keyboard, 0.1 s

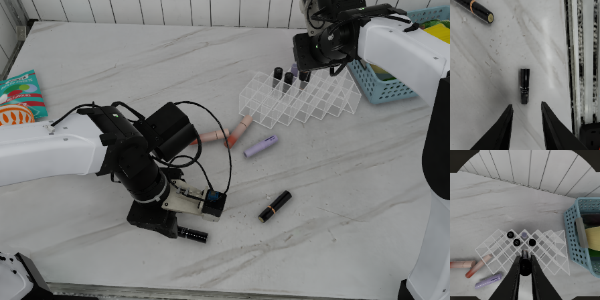R 162 576 628, -13 78 61, 98 0 22, 19. L -95 664 312, 24 97 -6, -23 0 -97, 43. Camera 728, -1 82 57, 100 1 0

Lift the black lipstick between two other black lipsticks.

R> f1 x7 L> f8
